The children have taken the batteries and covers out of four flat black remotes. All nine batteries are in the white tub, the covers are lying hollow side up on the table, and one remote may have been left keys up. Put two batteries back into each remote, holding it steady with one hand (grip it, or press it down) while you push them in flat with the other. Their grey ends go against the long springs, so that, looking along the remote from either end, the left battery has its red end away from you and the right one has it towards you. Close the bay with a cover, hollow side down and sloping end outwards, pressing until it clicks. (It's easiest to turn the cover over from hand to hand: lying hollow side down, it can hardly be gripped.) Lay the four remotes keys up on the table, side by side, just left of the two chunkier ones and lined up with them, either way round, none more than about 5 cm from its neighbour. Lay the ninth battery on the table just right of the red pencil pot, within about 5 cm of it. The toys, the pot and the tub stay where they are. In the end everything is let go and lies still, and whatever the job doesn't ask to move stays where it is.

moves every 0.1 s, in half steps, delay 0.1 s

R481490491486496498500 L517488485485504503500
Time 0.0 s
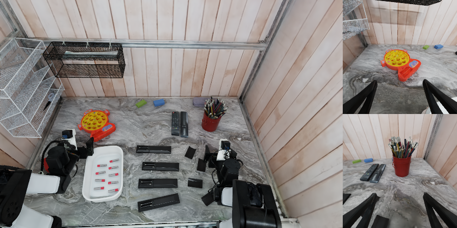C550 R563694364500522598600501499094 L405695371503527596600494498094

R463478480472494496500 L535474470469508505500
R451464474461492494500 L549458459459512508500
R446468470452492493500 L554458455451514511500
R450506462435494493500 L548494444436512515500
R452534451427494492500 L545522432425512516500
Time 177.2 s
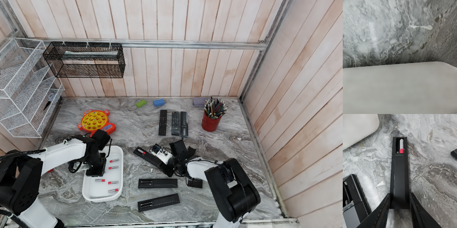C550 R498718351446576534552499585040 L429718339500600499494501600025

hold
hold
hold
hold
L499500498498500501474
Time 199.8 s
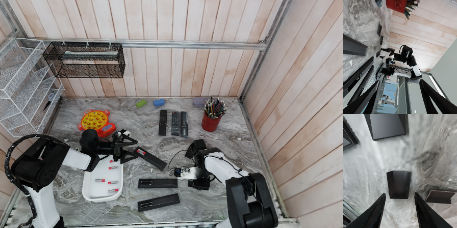C550 R542718328501600500512500599059 L472684351600500497500404527081

R500508497
R499508496
R499508496
R499504498
hold
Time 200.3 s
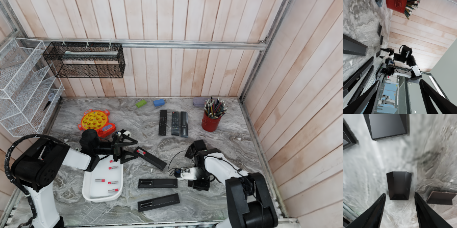C550 R542719328501600500512500599059 L472684351600500497501404527081

hold
hold
R500500500500502500475
R500500500500502500475
R500500500500502500486
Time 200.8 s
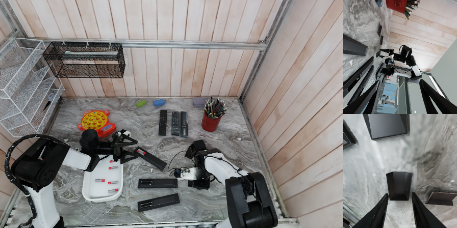C550 R542719328501600500512500599044 L472684351600500497501404527081

R500500500500500500494
R500500500500500500494
R500500500500502500494
R500478500500500500504
R500456500
R500442500
R500434503
R485434506507494512500
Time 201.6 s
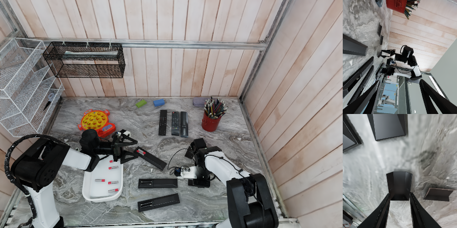C550 R542714329501600501512499599040 L472684351600500497501404527081

R472438509507488522500
R456446515512480533500
R447454522514474539500
R442460525519470543500
R436462535523466545500
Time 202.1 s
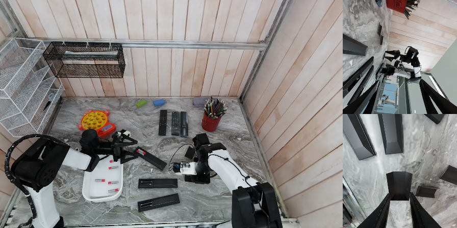C550 R537708330487599503506498600040 L472684351600500497501404527081

R434460541530466547500
R432458543533466548500
R432458543536466548500
R431460538534466547500
R432462535534466547500
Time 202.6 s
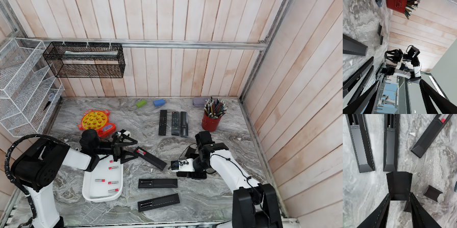C550 R526704336459591511490484598040 L472684351600500497501404527081

R433460537537466547500
R434462536537466547500
R434462536537466547500
R433464537538466544500
R432462535539468546500
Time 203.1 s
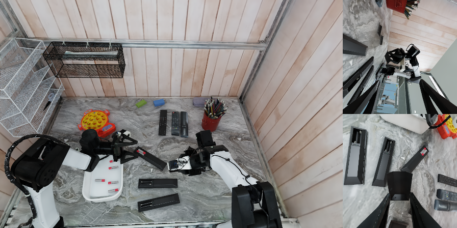C550 R516701341438577515481466592040 L472684351600500497501404527081

R434460536540468545500
R433456534543468545500
R434454536545468544500
R432454533546468546500
R433452530548468544500
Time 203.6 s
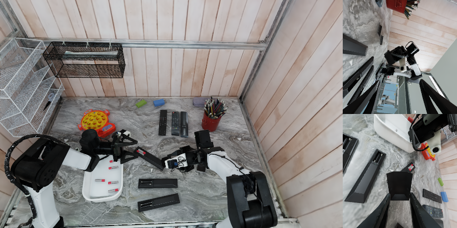C550 R506698347420558517478445581040 L472684351600500497501404527081

R431450528549468543500
R434448529552470544500
R434446529552470544500
R439446528551472542500
R439442528551474542500
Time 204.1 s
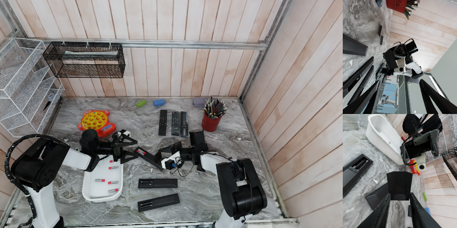C550 R496696352408535515481425563040 L472684351600500497501404527081

R443440524551476539500
R450440520549478536500
R457442516545482531500
R469444513536486526500
R474446512533488521500
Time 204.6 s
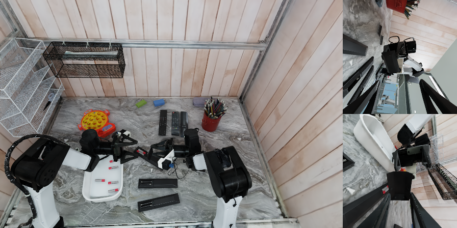C550 R486693356401514509491411544040 L472684351600500497501404527081

R477446512531490519500
R475452513530490517500
R476460511527490517500
R476462511527492517500
R478462511526492515500
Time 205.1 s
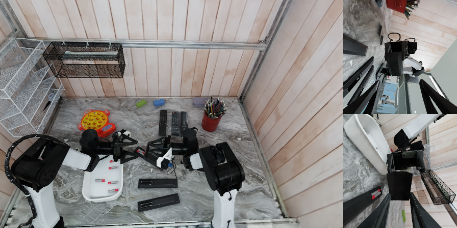C550 R483690358400506506497406534040 L472684351600500497501404527081

R483462507522494513500
R488464507518496511500
R491468504515498507500
R492474503512498506500
R492474503511498504500
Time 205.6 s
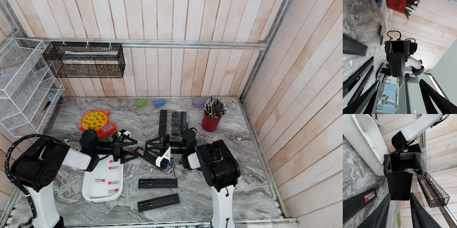C550 R482689359400502505500404529040 L472684351600500497501404527081

R492476503511498504500
R492480503510498503500
R497486502507500502500
R498492501
R500494500
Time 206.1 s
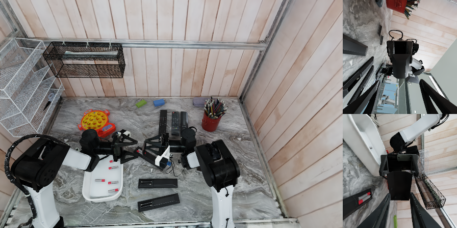C550 R481686359400500503501403525040 L472684351600500497501404527081

hold
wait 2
L515498507
L526498508
L536496511
L534492512
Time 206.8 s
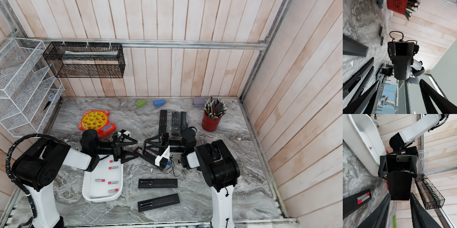C550 R481686359400500503501403524040 L473685352600500498500404528081

L533490508
L529492506
L530492503
L530492503
L527492503
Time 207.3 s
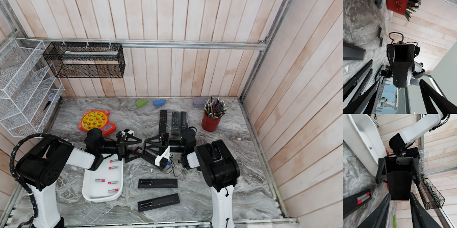C550 R481686359400500503501403524040 L477685353600500498501404528081

L524492502
L524492502
L521492502
L517490503
L514490502502500499460
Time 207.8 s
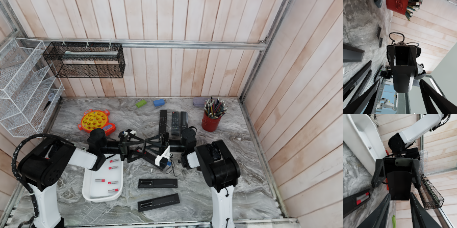C550 R481685359400499503501403524040 L479685353600500498501404528081

L511490502502502499460
L511490502503502500471
L512492499502502499491
L510494497502502499495
R498496501 L509496496
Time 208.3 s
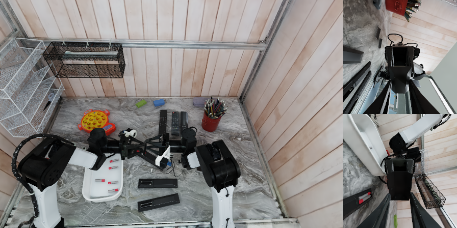C550 R481686359400500504501403526040 L480684354600500499500404528035

R498496501 L509494496
R497496500 L509494496
R497496500 L509496496
L508496497
L506496495
L506496495
R497498500 L506496495
R497498500 L506496495
R496498498 L506496495
R497498500 L506496495
R496498498 L506496495502502499517
R494498499 L506496495502502499517
L505498496502502499510
R501498504 L492500506
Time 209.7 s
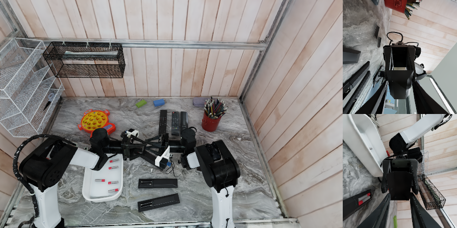C550 R480686358400500503501403525040 L483684352600500496501404527051

R506498508 L487500509
R506498508 L489500508
R505500506 L493500508
R502500503 L502500506
L504500502
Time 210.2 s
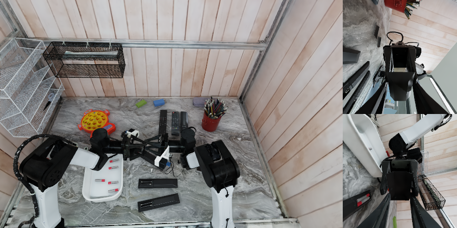C550 R480686358400500503501403525040 L482684353600500497500404527051

L504500502
hold
hold
L504500499500500500482
L504500499500500500482
L503506498497500502489
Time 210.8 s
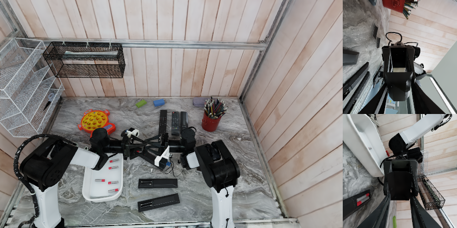C550 R480685359400499503501403524040 L482683353600499497500403525042

R499506498 L502506499497500502494
R499506498 L500506500497500502494
R499506498 L500504500497500502494
R499506498 L500504500497500502504
R499506498 L500504500
R502504499 L499504498
R502504499 L499504498
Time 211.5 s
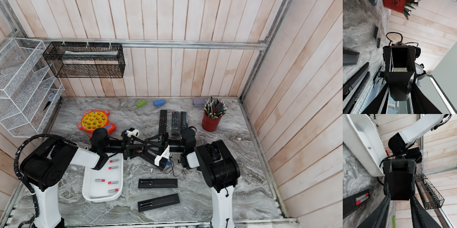C550 R480685359400499504501403524040 L483683354600499497500403526040

R500504497 L499504498
R500504497
hold
hold
hold
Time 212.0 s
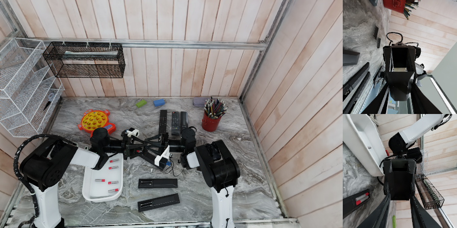C550 R480685359400500504501403524040 L483683354600500497500403526040

hold
hold
hold
hold
R499500498500498500536
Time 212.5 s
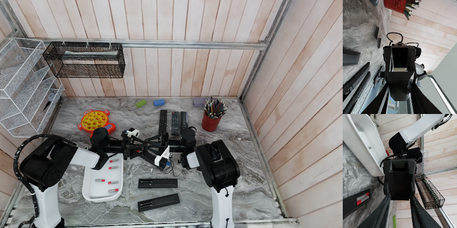C550 R480686359400500504501403525040 L483684354600500497501403526040

R499500498500498500536
R499500498500498500522 L500496500
L500486500509500496500
R501500504 L500484500509500496500
R500500503 L500486500509500496500
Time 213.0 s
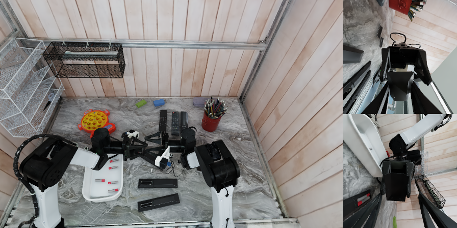C550 R481686358400500502501403525075 L482686353600502498502405531040

R508500504 L493486500509500496500
R517500503 L483488500509500496500
R531500502 L470492500506500498500
R543500501 L457494502
R545500497 L453492500
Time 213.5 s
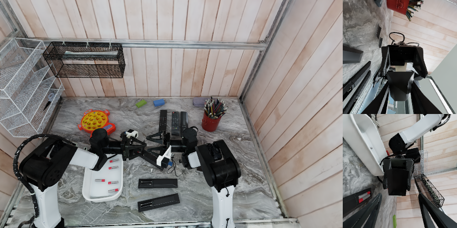C550 R483686359400500503501403525075 L480685354600501499501404529040

R541498492 L455486496506504498500
R536502488491502494491 L463492497503506510500
R532508486480504490491 L470500503498506521500
R523510488468510484494 L481510504489504533500
R516512488460512480500 L489520508484502539500
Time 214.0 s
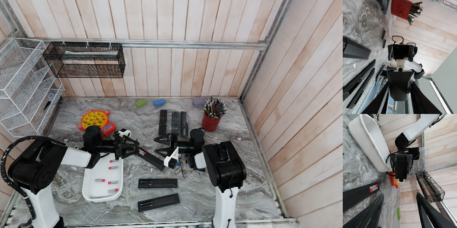C550 R491688359400503506499405530066 L473685355600506500506405530039

R510524490452516478500 L492538503474500546500
R510534490446520478500 L493550500471496551500
R508540491445524476500 L494550495469494553500
R509540488445526476500 L493544490470492554500
R509536488446528478500 L496540488472492553500
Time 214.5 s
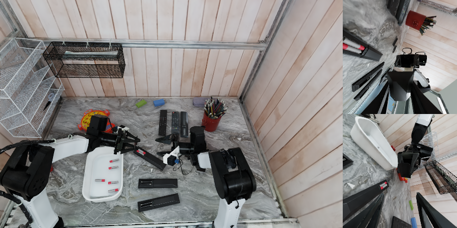C550 R493691358403518514493417555066 L472689360594535502531414542040

R505534486445528479500 L497536490472490553500
R504534485444528482500 L495536494475488553500
R505532486444530482500 L493538498475486553500
R507530485447534482500 L492544499473484555500
R507528485448534484500 L490550497470482554500
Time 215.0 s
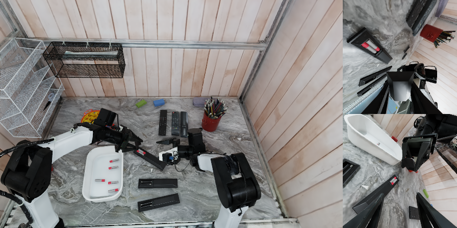C550 R494697357408534522496436577066 L474692362579561505550430551040

R508528487449536485500 L489552496470480554500
R507528490449538485500 L488550494470478554500
R509528488451540487500 L486546495473476555500
R508526487452542486500 L485544496473476555500
R511524487453542487500 L484544495476474555500
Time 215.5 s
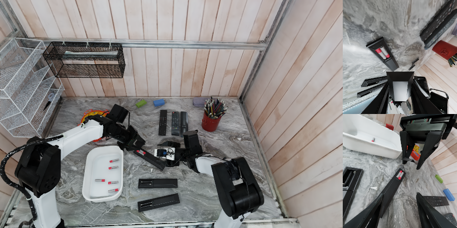C550 R494701356416547529507457590066 L475697364560580506560450562040

R512524489456544488500 L481544494476472555500
R513524491457546489500 L477544489477472557500
R512524489460548490500 L477544489479470555500
R512524489461548491500 L474542489480470557500
R513522491463550490500 L472542486481470559500
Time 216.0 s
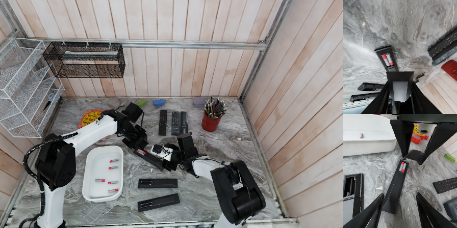C550 R495706354428560535527478594066 L477702368535594507561471574040

R514518492467548492500 L471544484484472552500
R512512493472544493500 L467544479484476546500
R512506496479538495500 L463542477485480541500
R510500497485530496500 L469534481487484532500
R508494501492520499500 L473528480489490526500
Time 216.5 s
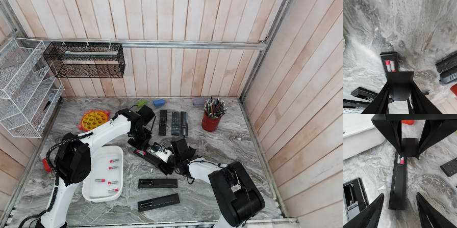C550 R496711353441571539548493587066 L477708369512599508555487582040

R506488501497512500500 L476528478489494518500
R503484500500506500500 L479528478489496516500
R500484500 L481532477488498514500
R500482500 L482532476488498514500
R498484501 L481532474487498512500
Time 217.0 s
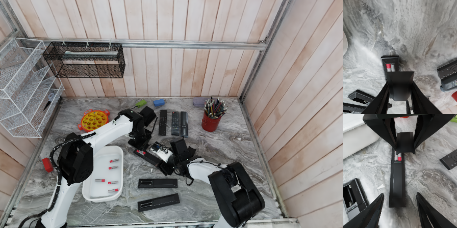C550 R497712353444573540554495584066 L476710370508599508553489584040

R498488501 L481530474487500512500
R498496501 L482528476487500512500
L483526477488500511500
L483526477488500511500
L485522479490500510500
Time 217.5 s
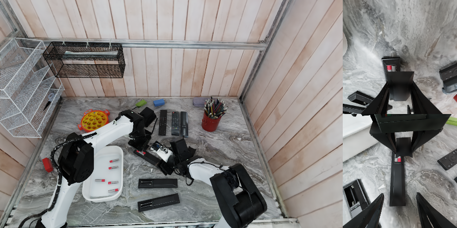C550 R497711352444572541554495584066 L475712369507600507553490584040

L487514479492500509500
L491508484493500508500
L494502492
L498500497
L500496503
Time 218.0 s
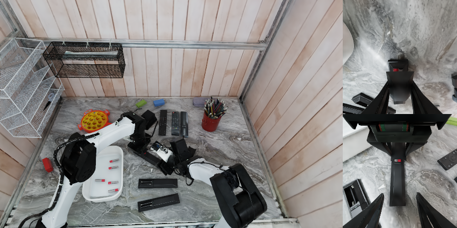C550 R497711353444572541554495584066 L473714366502600503553497585040

L502492506
L503492508
L505492506
L504494505
L502496503
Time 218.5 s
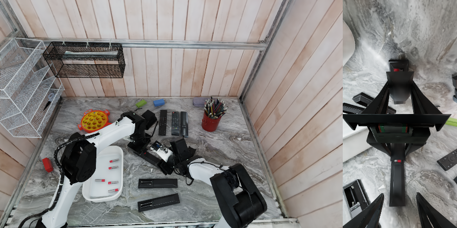C550 R497710353444572541554495584066 L473714366502600503553497585040

hold
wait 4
R502514499497500500500 L500506500
R502526496496500498500 L502510499497500500500
R504534495493500498500 L502514499
R505540494492500496500 L502516499
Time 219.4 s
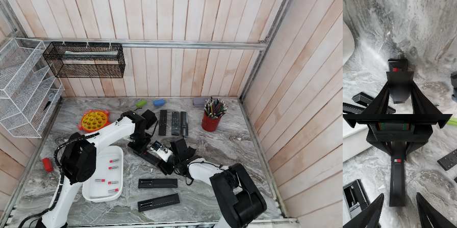C550 R497711353444573540554495584066 L474714367502600503553496585040

R505536494493500498500 L503516498496500501500
R505532494493500498500 L503516498
R505530494493500498500 L500518497
R507532492493500498500 L499518496496500501500
R505528494493500498500 L501516494
